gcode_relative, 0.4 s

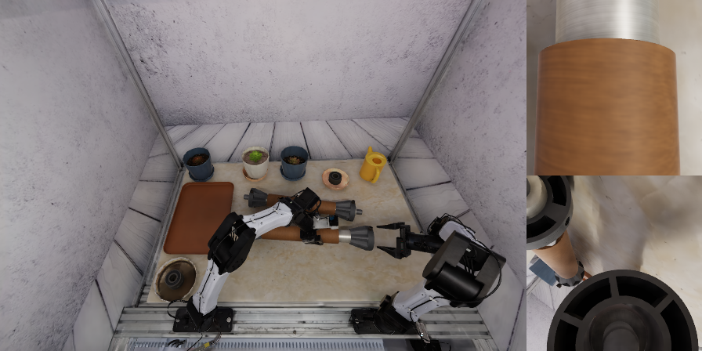R 253 -342 111, 42 73 -54, -81 3 -59, 67. L 282 -126 74, -10 -60 -79, -99 13 3, 60. Camera -123 50 924, 65 5 -76, 1 -100 -5

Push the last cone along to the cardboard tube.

T1 G91 G1 X0.0 Y0.0 Z0.0 A0.0 B0.0 C0.0 S67.8
T2 G91 G1 X0.6 Y0.0 Z-0.5 A0.0 B0.0 C0.0 S18.8
